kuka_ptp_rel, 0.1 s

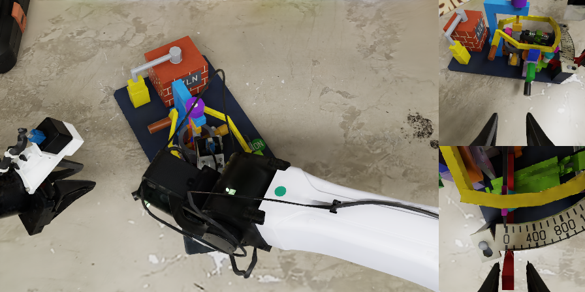R joints 61 103 79 -56 12 52, 200 2 88, 24 4 -97, 16 -99 -1, 31. L joints 0 61 36 -28 41 40, 260 195 137, 45 -65 -61, -82 -58 1, 31. Camera 11 17 709, 46 -3 -89, -3 -100 2

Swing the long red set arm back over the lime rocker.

R: PTP_REL {A1 -0.04, A2 0.00, A3 0.12, A4 -0.11, A5 0.00, A6 -0.04}
R: GRIP(32.4)
L: PTP_REL {A1 2.22, A2 0.04, A3 2.33, A4 -3.51, A5 -0.08, A6 0.86}
L: GRIP(32.3)
